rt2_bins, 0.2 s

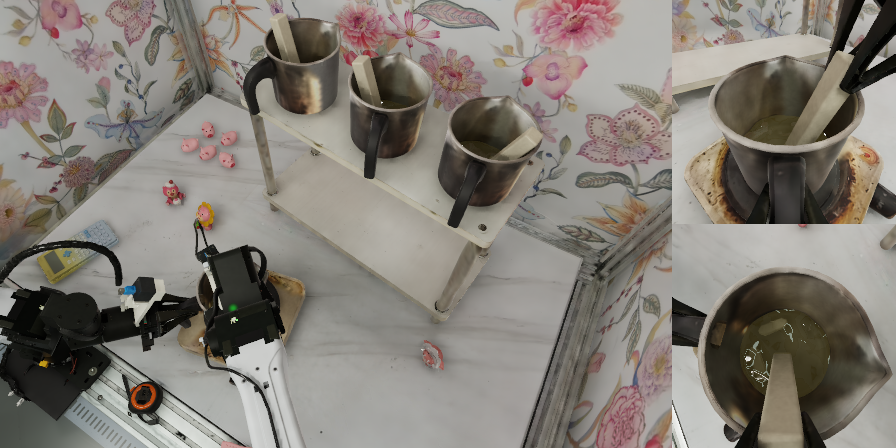R 218 -5 170, 24 49 -84, 91 -41 2, 23. L 179 87 127, 75 -59 -30, -62 -79 0, 18. Camera 51 -301 880, 47 28 -84, 51 -86 0

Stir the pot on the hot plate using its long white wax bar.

0 128 128 128 128 128 128 255 128 128 128 128 128 128 255
